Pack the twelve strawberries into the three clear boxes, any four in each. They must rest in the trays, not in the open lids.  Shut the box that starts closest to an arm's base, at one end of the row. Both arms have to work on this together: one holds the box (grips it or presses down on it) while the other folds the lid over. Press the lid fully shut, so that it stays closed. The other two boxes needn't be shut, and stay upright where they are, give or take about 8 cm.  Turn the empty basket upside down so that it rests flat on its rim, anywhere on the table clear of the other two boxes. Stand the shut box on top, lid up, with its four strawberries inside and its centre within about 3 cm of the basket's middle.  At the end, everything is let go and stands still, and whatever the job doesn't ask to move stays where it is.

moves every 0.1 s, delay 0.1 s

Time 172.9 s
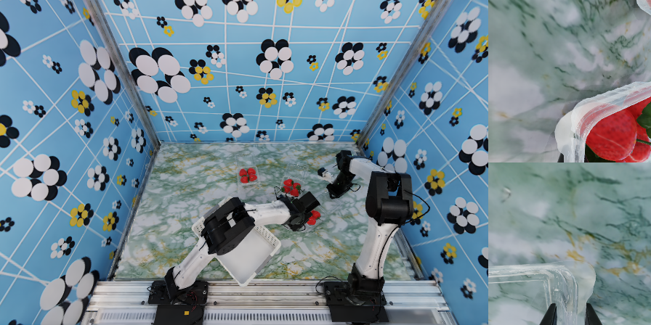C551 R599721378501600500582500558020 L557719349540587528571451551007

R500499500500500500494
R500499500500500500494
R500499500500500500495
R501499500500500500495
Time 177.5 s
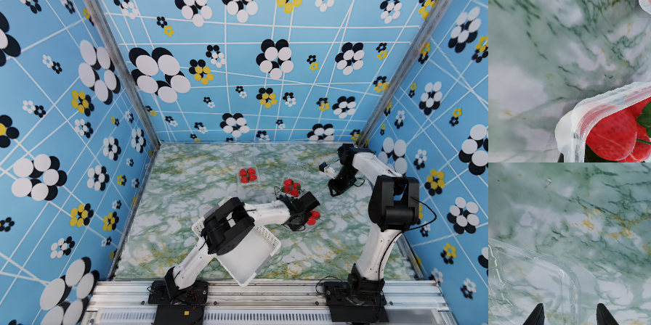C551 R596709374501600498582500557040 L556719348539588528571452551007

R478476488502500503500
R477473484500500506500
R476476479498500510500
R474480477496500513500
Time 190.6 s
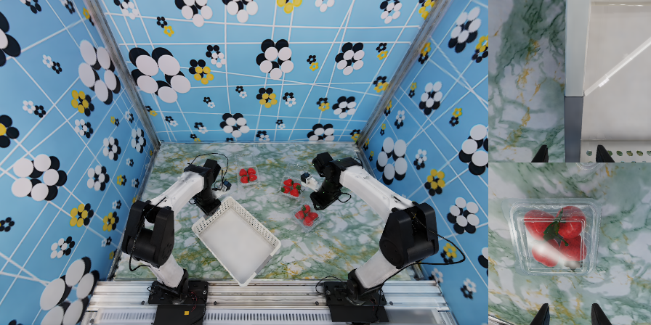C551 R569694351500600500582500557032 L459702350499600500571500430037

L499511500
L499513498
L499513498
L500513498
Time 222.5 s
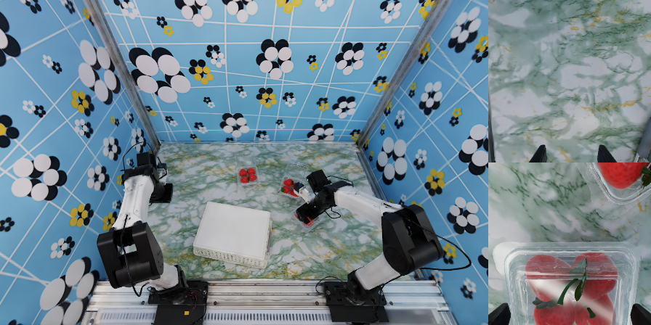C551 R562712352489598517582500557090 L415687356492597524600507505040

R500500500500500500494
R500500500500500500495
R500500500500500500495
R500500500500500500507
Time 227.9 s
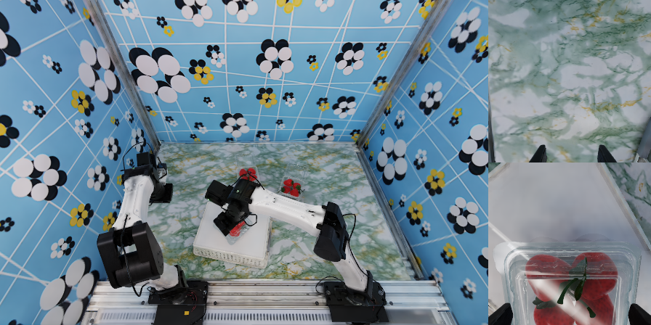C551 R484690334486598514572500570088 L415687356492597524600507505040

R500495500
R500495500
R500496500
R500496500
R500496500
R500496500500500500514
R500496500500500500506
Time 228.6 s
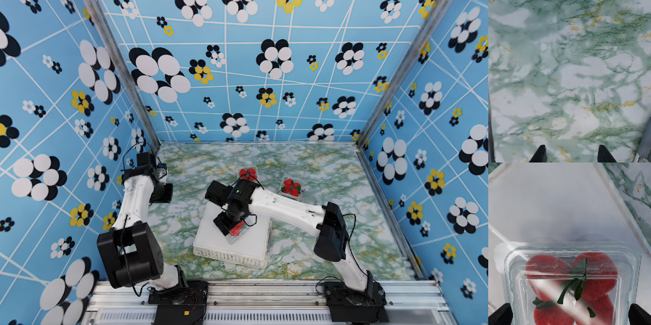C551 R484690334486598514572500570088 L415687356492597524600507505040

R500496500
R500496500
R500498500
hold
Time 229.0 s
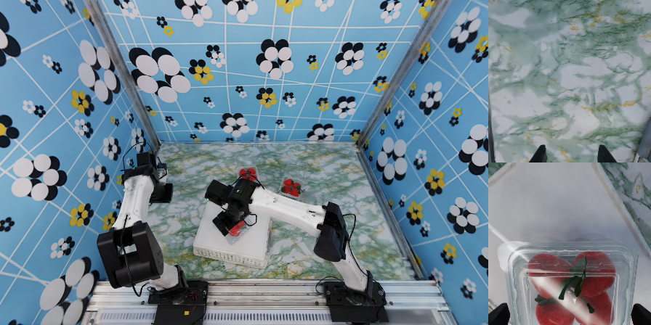C551 R483689334486598515572500570092 L415687356492597524600507505040

R503491499
R505481497
R518473491
R532472485
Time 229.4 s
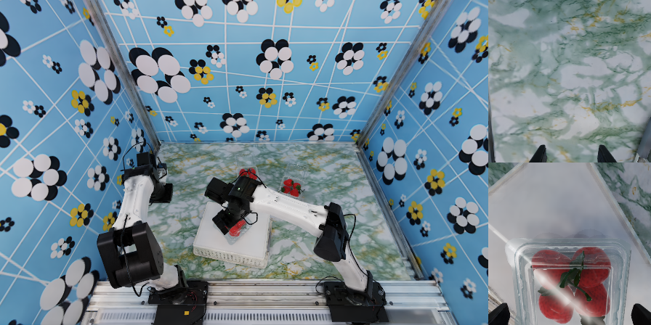C551 R484685334485598515572500569092 L415687356492597524600508505040

R536478482
R530485486
R519495490
R515505493498500497500
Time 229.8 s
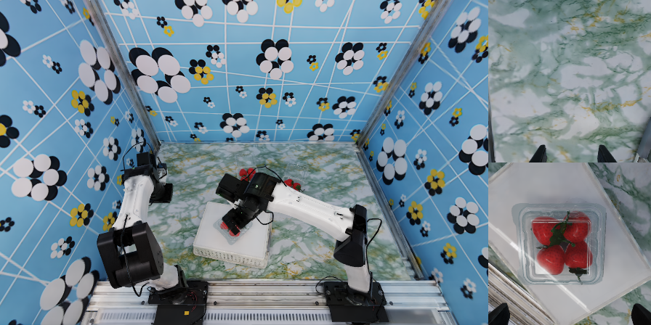C551 R493675329483597516572501569092 L415687356492597524600508505040

R512507494498500496500
R511505494498500497500
R509501495
R510501494
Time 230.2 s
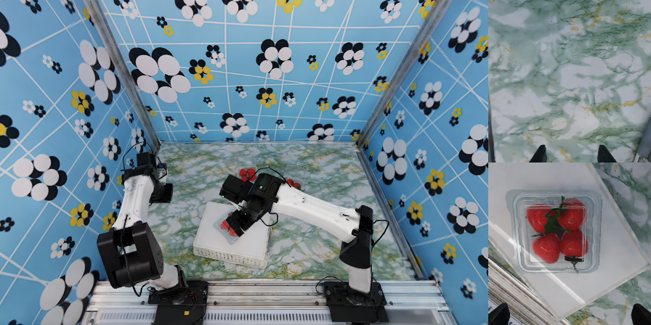C551 R496674328485598515572501569092 L415687356492597524600508505040

R510501494
R509503495
R506505496
R504507497
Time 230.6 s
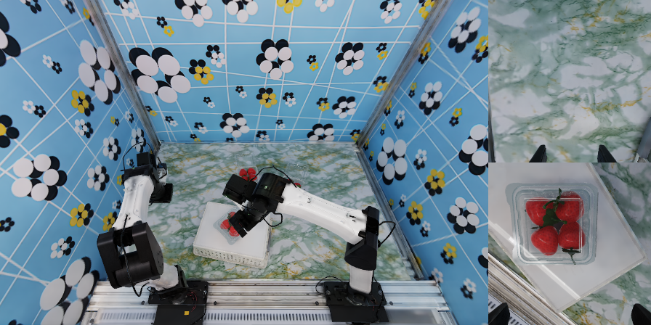C551 R498672327484598515572501569092 L415687356492597524600508505040

R503508498
R503508498
R503507498
R502506498
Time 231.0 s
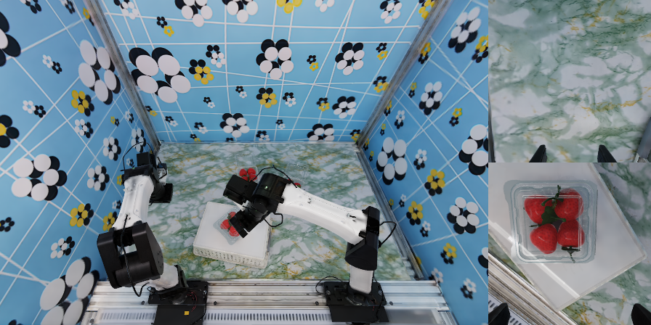C551 R499673326485598515572501569092 L415687356492597524600508505040

R501503499
hold
hold
hold
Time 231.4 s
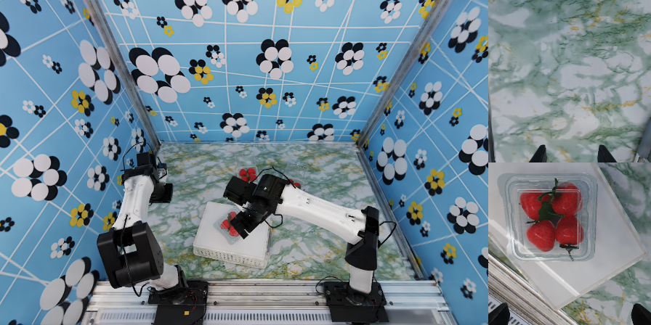C551 R499674326487598514572500569092 L415687356492597524600508505040

hold
hold
hold
hold
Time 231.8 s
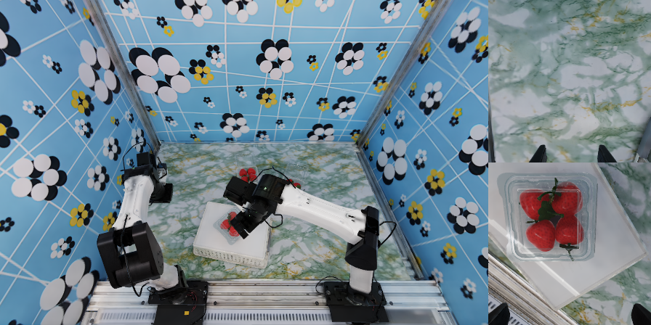C551 R500674326487598514572500569092 L415687356492597524600508505040

hold
hold
hold
hold
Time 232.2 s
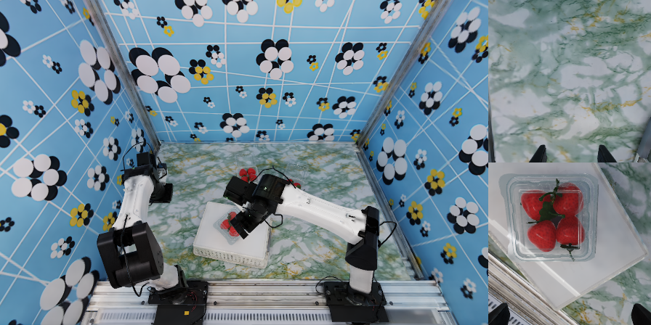C551 R499674326486598514572500569092 L415687356492597524600508505040

hold
hold
hold
hold
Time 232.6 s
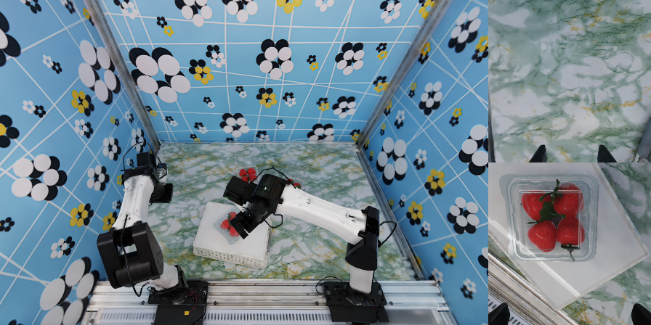C551 R499674326486598514572500569092 L415687356492597524600508505040

done
